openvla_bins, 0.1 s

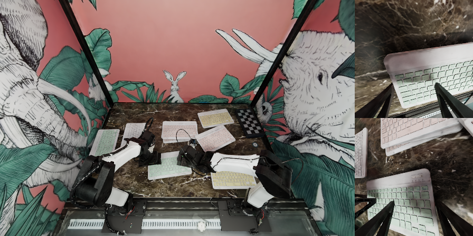R 42 240 854, -33 17 93, 93 24 29, 80. L -138 264 857, 23 60 77, 97 -18 -15, 78. Camera 869, 1 -64 -77

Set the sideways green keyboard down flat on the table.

130 131 131 127 130 127 224 127 131 129 127 126 129 218
